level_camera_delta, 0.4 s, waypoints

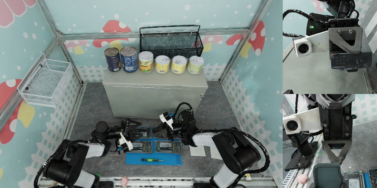R 48 737 326, -98 5 -17, -14 35 92, 26. L -28 713 335, 99 -4 10, 7 96 -28, 77. Camera 908, -2 78 62, 100 3 0

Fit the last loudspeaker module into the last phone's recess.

R491478501509495507496 L502502494504504500501
